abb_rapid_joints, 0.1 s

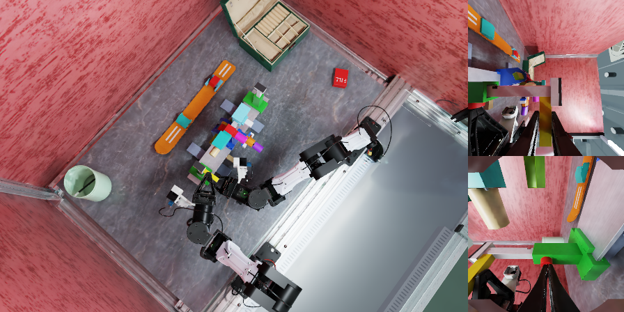R joints 71 136 77 59 56 90, 316 171 117, 97 25 0, 1 -1 -100, 0. L joints 5 75 23 53 62 -91, 312 179 216, 54 -84 0, 0 0 100, 16. Camera 149 255 1323, 13 -16 -98, -77 -64 0
T_ROB_R: MoveAbsJ [70.9,136.1,76.7,59.4,56.3,90.5], vmax, fine, tool0;
T_ROB_R: g_MoveTo 0.0;
T_ROB_L: MoveAbsJ [5.3,74.6,22.9,52.7,62.1,-91.2], vmax, fine, tool0;
T_ROB_L: g_MoveTo 15.7;

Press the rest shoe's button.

T_ROB_R: MoveAbsJ [68.8,136.6,77.6,59.1,54.3,90.4], vmax, fine, tool0;
T_ROB_L: MoveAbsJ [5.3,74.6,22.9,52.8,61.9,-91.2], vmax, fine, tool0;
T_ROB_L: g_MoveTo 0.0;
